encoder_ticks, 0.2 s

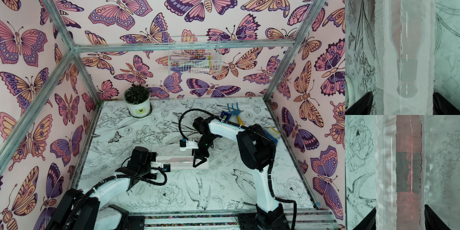R joints 31 126 92 -67 -34 -56, 272 -36 36, -43 42 -80, 88 -1 -47, 56. L joints -23 70 22 0 9 72, 265 158 49, 55 -41 -73, -80 1 -60, 82. Camera -121 65 889, 64 0 -77, -2 -100 -2
2396,3482,3090,1291,1659,1407,56,1783,2846,2303,2046,2150,2872,82

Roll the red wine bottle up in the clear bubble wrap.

2396,3478,3087,1300,1656,1404,54,1777,2870,2299,2083,2139,2866,82
